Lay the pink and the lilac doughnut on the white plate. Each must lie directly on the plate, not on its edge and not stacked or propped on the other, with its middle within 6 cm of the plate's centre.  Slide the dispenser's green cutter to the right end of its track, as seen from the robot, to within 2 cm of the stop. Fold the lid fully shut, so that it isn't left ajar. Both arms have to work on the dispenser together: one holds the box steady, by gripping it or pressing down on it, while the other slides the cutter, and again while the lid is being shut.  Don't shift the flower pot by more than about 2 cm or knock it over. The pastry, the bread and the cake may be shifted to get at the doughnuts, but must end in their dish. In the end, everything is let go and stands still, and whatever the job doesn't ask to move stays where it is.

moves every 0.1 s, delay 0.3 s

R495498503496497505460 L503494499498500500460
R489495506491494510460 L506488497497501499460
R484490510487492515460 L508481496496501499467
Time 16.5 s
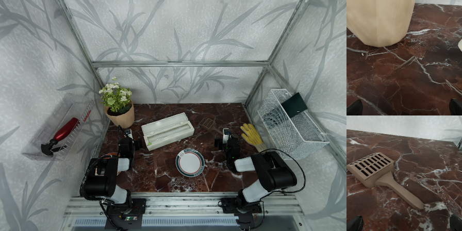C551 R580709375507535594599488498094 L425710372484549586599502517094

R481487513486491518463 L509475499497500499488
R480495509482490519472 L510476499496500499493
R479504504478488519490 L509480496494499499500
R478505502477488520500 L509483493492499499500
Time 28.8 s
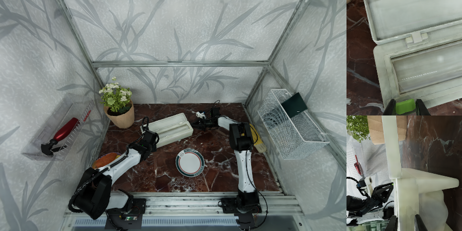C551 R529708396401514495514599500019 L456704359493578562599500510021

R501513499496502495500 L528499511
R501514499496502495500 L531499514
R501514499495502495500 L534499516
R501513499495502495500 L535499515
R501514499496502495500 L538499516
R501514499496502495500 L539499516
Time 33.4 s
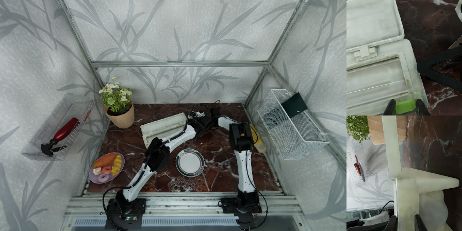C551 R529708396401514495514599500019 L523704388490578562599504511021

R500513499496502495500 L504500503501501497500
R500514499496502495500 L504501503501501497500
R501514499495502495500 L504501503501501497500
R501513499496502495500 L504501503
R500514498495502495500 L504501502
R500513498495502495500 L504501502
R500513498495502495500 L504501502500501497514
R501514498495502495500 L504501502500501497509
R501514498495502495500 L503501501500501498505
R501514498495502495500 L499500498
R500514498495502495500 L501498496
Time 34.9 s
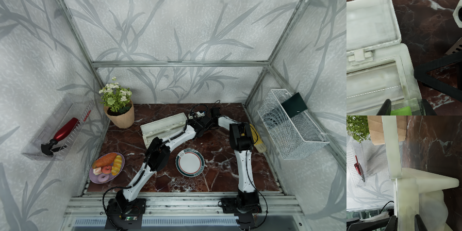C551 R529708396401514495514599500019 L524704390491577564599502512031

R501513498495502495500 L493465499497506502500
R500514498495502495500 L486461503498510504500
R500514498496502495500 L474476503496516510500
R500514498496502495500 L464480506495520512500
R501514498495502495500 L460480510496522512500
R501514498495502495500 L464480512498524510500
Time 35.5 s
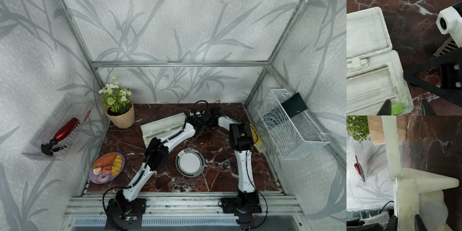C551 R529708396401514495514599500019 L526699391498578562600499504031

R501514498495502495500 L469482511499526510500
R500513498496502495500 L472484509498527510500
R500514498495501495500 L473484510499527510500
R500513498495502495500 L472485510498527510500
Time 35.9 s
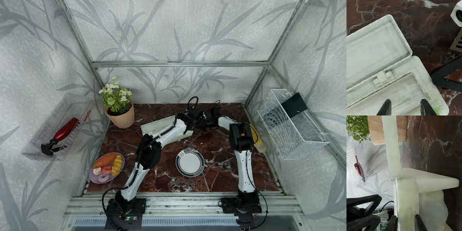C551 R529708396401514495514599500019 L515698394503582557598508484031

R500513498495502495500 L470485508498527510500
R500513498496502495500 L470485507498527510500
R501514498496502495500 L470486505498527510500
R501514499496502495500 L470486505498527510500
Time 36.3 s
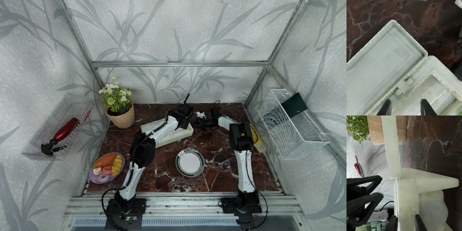C551 R529708396401514495514599500019 L508699399511585552590514459031

R501514498496502495500 L470486504497527510500
R500513498496502495500 L470486503496527511500
R500514498496502495500 L470486505496527510500
R500514498496502495500 L468494505495527511500
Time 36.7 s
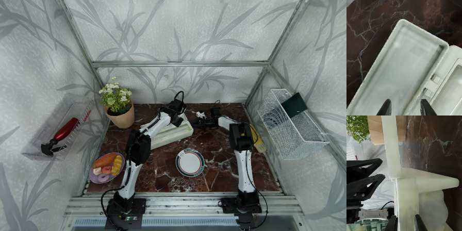C551 R529708396401514495514599500019 L500699403517587547576518438031

R501513499496502495500 L463508503492526512500
R501514499496502495500 L461514501490523512500
R501513498496502495500 L470512495491517509500
R500514498496502495500 L475510493492514508500
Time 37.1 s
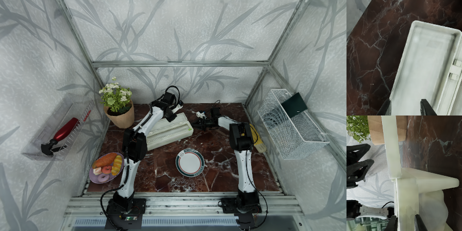C551 R529708396401514495514599500019 L492693409523587544557524422031

R500514498496502495500 L479509492493512506500
R500513498496502495500 L483508495494509505500
R501513498496502495500 L484513494494505504500
R501514498496502495500 L488515492494503503500
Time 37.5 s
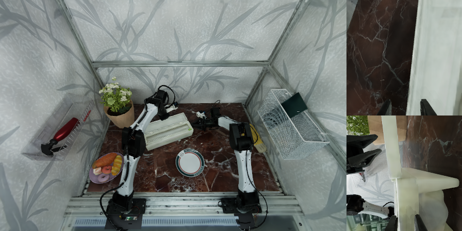C551 R529708396401514495514599500019 L484696412523590536542525413031

R501513498496502495500 L492515490494502502500
R500513498496502495500 L494513490494501502500
R500514498496502495500 L494510492496500502500
R500513498496502495500 L494509494497499502500
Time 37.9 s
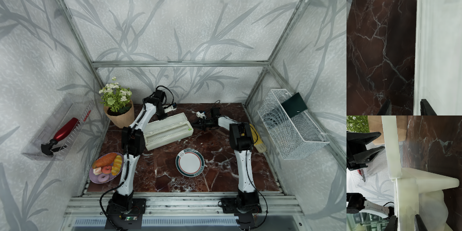C551 R529708396401514495514599500019 L481699413523591534536524410031

R501514498496502495500 L493511493496499502500
R501514498496502495500 L493508493497499501500
R500513498496502495500 L494504494
R500513498496502495500 L493504493497499502500
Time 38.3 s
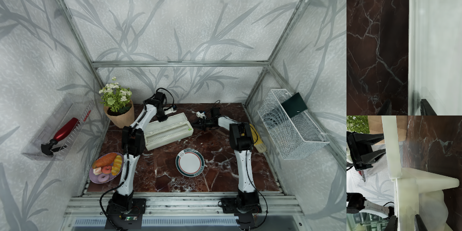C551 R529708396401514495514599500019 L481703412523592532535523409031

R500514498496502495500 L492504492495499502500
R501514498496502495500 L491504491495499503500
R501513498496502495500 L492504491495499503500
R501513498496502495500 L491504491495499503500
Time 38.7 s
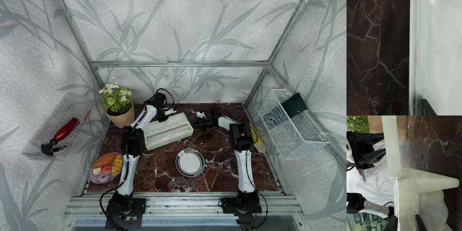C551 R529708396401514495514599500019 L482704413524591534535524410031

R500514498496502495500 L492504490495499503500
R500513498496502495500 L492504491495499503500
R500514498496502495500 L492503492496499502500
R500513498496502495500 L493503493496499502500
R501513498496502495500 L494503494497499502500
R501514498496502494500 L496503495497500502500
R501513498496502494500 L497502496
